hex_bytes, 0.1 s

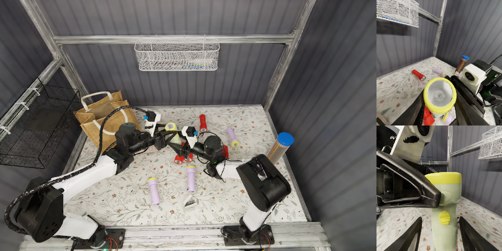R -68 654 464, -91 -7 42, 42 2 91, 61. L -79 601 470, 84 11 54, 55 -23 -80, 45. Camera 872, -1 77 64, 100 1 0

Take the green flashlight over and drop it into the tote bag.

80C7E375980080080050A8627EF74883C7D77F9FFF
